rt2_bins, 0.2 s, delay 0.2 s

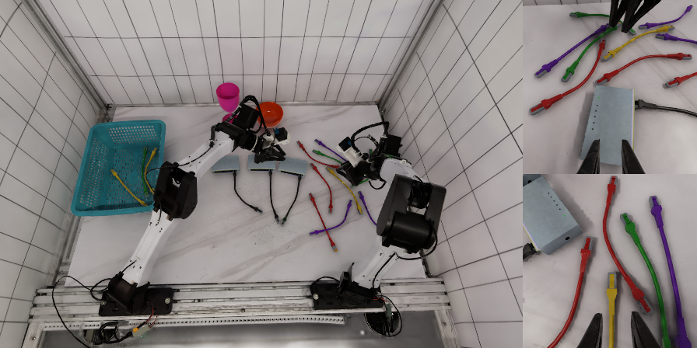R 402 -343 60, 48 44 -76, 66 -75 -2, 23. L 447 -135 76, -11 -83 -54, -99 12 2, 16. Camera -81 -39 915, 48 -2 -88, -3 -100 1

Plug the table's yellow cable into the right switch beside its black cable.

0 128 128 116 128 127 127 189 129 128 130 128 127 128 210
